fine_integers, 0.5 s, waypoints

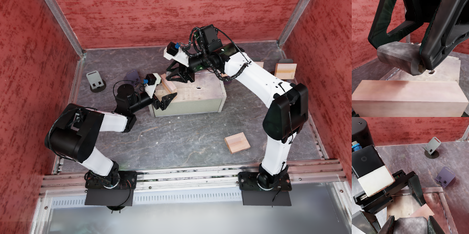R 348 70 254, 1 86 -51, 100 -2 -1, 35. L 340 80 180, 57 -82 -6, -82 -57 -1, 86. Camera -138 35 845, 46 2 -89, 1 -100 -1
34760,7038,25409,-16101,-15721,-9101,3505,33956,8038,18031,16948,-8929,16081,8608

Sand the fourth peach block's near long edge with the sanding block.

36479,8714,24639,-16298,-15490,-9360,0,33956,8037,18033,16946,-8933,16084,4494
